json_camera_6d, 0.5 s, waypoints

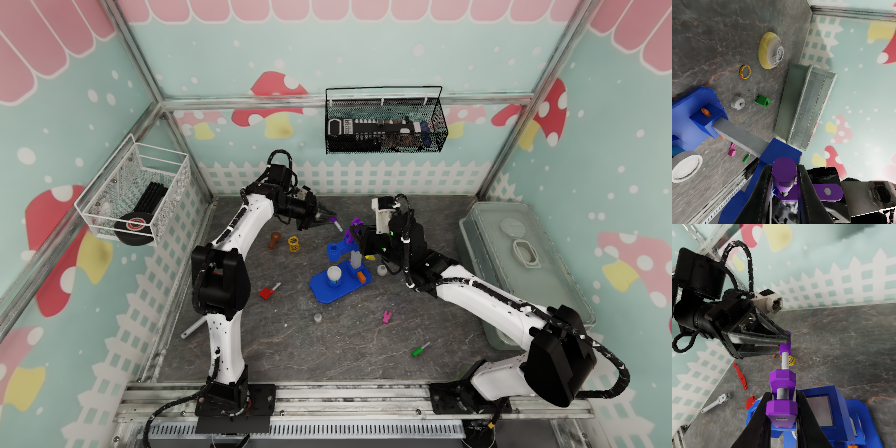R 56 16 782, -62 -35 70, 75 -3 66, 17. L -17 -19 855, 89 23 40, 43 -72 -54, 15. Camera 883, 0 -63 -78
{"right": {"position": [0.056, 0.016, 0.782], "rotation": [0.209, -0.937, -0.279, 0.755, -0.027, 0.656], "gripper": 0.017}, "left": {"position": [-0.017, -0.019, 0.855], "rotation": [-0.164, -0.651, 0.741, 0.426, -0.724, -0.542], "gripper": 0.015}}

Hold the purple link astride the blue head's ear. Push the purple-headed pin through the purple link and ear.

{"right": {"position": [0.056, 0.017, 0.784], "rotation": [0.208, -0.938, -0.278, 0.756, -0.026, 0.654], "gripper": 0.002}, "left": {"position": [-0.011, -0.010, 0.849], "rotation": [-0.163, -0.636, 0.754, 0.421, -0.736, -0.530], "gripper": 0.000}}
